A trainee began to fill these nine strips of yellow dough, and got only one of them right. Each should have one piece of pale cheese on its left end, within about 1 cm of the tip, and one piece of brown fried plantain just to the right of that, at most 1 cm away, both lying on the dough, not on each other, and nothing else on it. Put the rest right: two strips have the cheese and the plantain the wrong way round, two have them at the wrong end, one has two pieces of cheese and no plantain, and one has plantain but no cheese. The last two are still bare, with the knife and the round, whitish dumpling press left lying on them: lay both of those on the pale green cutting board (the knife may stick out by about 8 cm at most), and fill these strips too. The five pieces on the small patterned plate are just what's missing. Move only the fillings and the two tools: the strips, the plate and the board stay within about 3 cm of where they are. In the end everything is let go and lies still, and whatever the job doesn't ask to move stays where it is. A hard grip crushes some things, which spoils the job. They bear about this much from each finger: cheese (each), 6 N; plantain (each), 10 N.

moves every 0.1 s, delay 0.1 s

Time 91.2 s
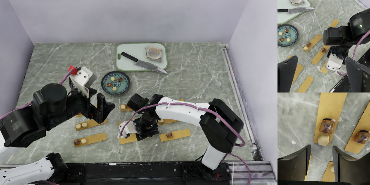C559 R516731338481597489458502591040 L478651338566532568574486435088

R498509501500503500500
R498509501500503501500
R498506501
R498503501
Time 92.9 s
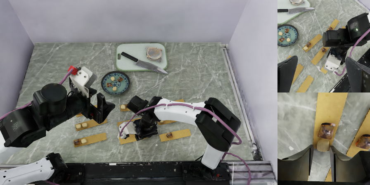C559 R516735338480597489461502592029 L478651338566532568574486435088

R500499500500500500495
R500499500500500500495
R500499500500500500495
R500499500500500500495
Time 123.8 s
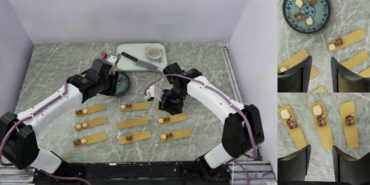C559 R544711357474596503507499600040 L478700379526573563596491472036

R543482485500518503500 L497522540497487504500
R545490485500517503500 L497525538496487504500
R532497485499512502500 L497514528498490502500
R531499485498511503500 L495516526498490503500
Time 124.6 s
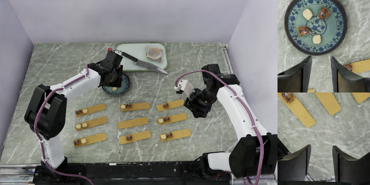C559 R571705351472595515547500588040 L479719397508582557599496490036

R530500488501507503500 L492517512496492504500
R536502486500509504500 L493516514497491504500
R530501487501508503500 L492515511496492504500
R521503489501504502500 L490514504497494504500
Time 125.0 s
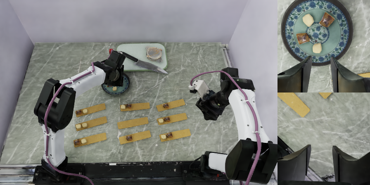C559 R580705349472594518557501582040 L479724400505583555600498495036

R515505490501502502500 L491509502498495503500
R515506491501503502500 L491505502499496503500
R515505492501503502500 L492506501499497503500
R511504494501501502500 L492507501499497503500
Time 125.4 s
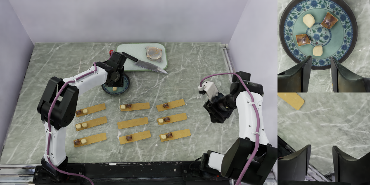C559 R587706346472594521564502577040 L479727401503585553600499497036

R508503495502500502500 L492507502500497502500
R507504495501500502500 L492507502500497502500
R506505495501500502500 L492508502500497502500
R506504496501500501500 L492509500499497502500
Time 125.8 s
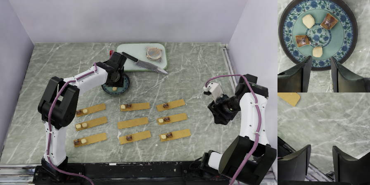C559 R591707346472593522566502575040 L479727401503584554600499497036

R506504496501500501500 L491511499499497503500
R504503497 L491511498498497503500
R502503498 L490510498498497503500
R499502499 L490510498498497503500
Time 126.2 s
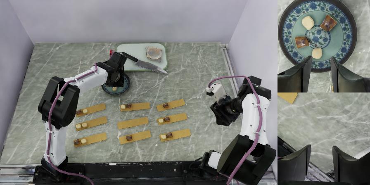C559 R592707345472593523568502573040 L479727402503584554600498497036

R498502499 L490509498498497503500
R498502499 L490509498498497503500
R498502499 L491508498498498502500
R499502499 L493506497
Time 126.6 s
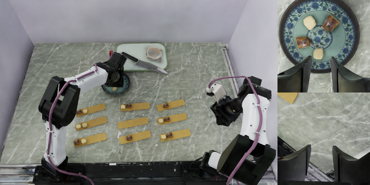C559 R592708345472593523567502574040 L477729402501584554600500498036

L497503498
hold
hold
hold
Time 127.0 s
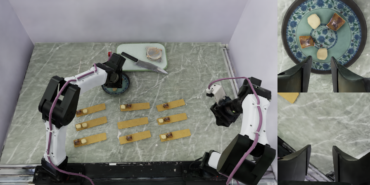C559 R592708344471593523566502575040 L476730401500585553600501499036

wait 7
L501502501
L500505502500499500500
L500505502
L500507502
L500507502
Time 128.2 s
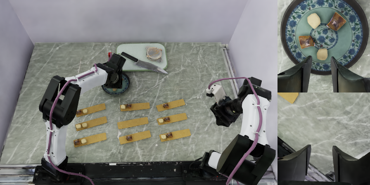C559 R592708344471593523566502575040 L476731401499585552600501499036

L501508502
L500511502
L500511501
L500508502
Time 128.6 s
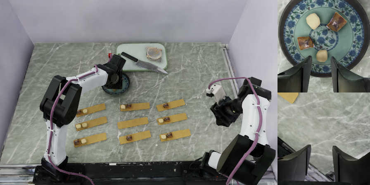C559 R592708344471593523566502575040 L476733401499585552600501500036

L500504502
L501501503
L500501502
L500501502
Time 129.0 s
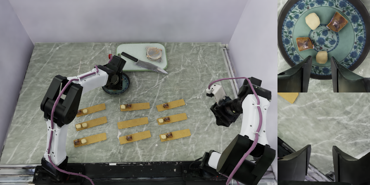C559 R592708344471593523566502575040 L476734401499585552600501500036

L500502501
hold
hold
hold
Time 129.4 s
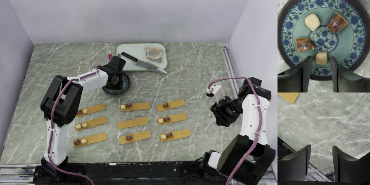C559 R592708344471593523566502575040 L476734401500585553600501500036

hold
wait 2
L500500500500501500495
L500500500500501500495
L500500500500501500495
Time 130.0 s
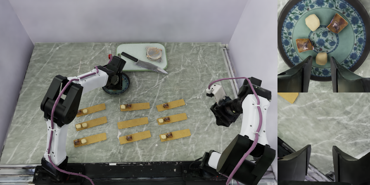C559 R592708344471593523566502575040 L476734402499585553600501500033

L500499500500501500495
L500499500500500500495
L500499500500500500495
L500499500500500500495
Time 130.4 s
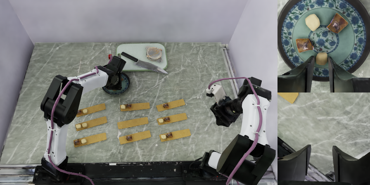C559 R592708344471593523566502575040 L476735402499585553600501500026

L500499500500500500495
L500499500500500500495
hold
hold
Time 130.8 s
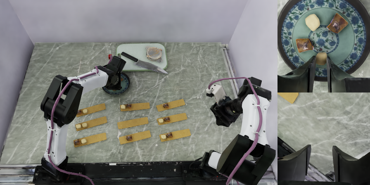C559 R592708344471593523566502575040 L476735402499585553600501500020

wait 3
L500493500
L500487500
L500475500
L500462500
L508452498501507500500
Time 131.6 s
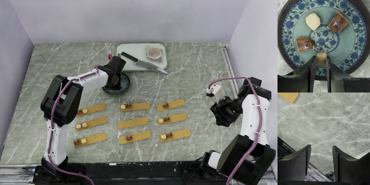C559 R592708344471593523566502575040 L476734401499586552600501500020

L516445496502514499500
L528451489503521498500
L538459484502526498500
L547470479501529498500
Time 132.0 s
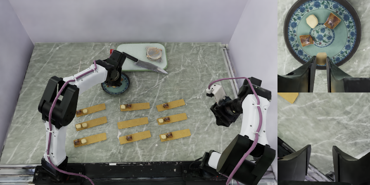C559 R592708344471593523566502575040 L480724400504585552599502489020

L551477478501530498500
L550479479501530497500
L549480481502529497500
L549480482502529496500
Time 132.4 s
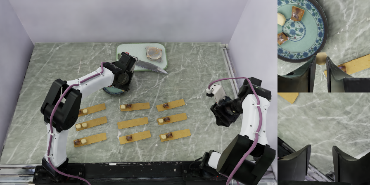C559 R592708344471593523566502575040 L491723393515586548594503465020

L550482482502530496500
L551485481501530497500
L551489481500530497500
L550494479499530498500
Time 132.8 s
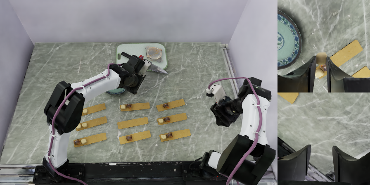C559 R592708344471593523566502575040 L504719388529585545582502443020

L548497477498530499500
L547498475498530499500
L548496475499531499500
L548499475499531498500
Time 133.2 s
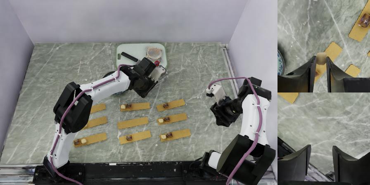C559 R592708344471593523566502575040 L517720383539585535565502424020

L545501476499529498500
L534501480498523498500
L527504482498520499500
L523505485498518498500
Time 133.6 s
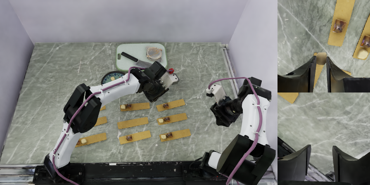C559 R592708344471593523566502575040 L528722378546585525545502411020

L522505487499517498500
L521505487498516497500
L518500489498513497500
L515499491499510497500
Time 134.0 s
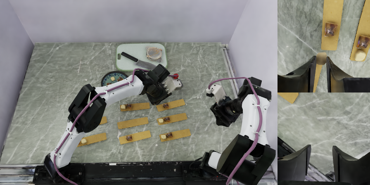C559 R592708344471593523566502575040 L532727375547586518533501406020

L512498493499507497500
L511500493499505497500
L511503493498505496500
L511506493498505496500
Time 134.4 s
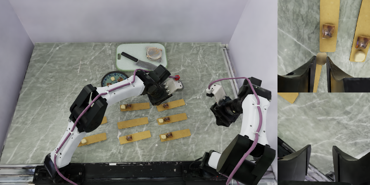C559 R592708344471593523566502575040 L532727375548586518531502405020

L510508493498505497500
L509507493498504497500
L508506492498504498500
L508505492498504497500
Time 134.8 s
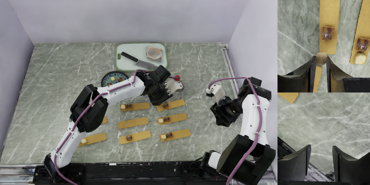C559 R592708344471593523566502575040 L533728375548586518531502405020

L508503492498504497500
L508503492498504498500
L507502493498504498500
L506501495499503498500
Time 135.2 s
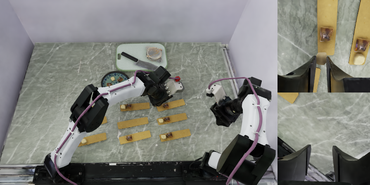C559 R592708344471593523566502575040 L534729374549585516530501405020

L504500498
L501498500
hold
hold
